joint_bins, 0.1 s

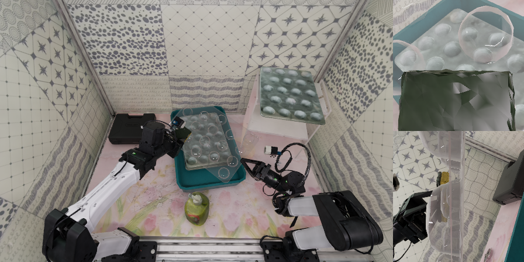R joints 9 82 11 84 -47 76, 280 -137 211, 55 82 14, 38 -10 -92, 4. L joints -25 73 60 -17 2 15, 363 129 257, 76 -42 -51, -57 -80 -19, 51. Camera -119 55 884, 64 0 -77, 0 -100 0

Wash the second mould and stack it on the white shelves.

127 128 128 128 127 128 0 126 128 128 128 126 127 127
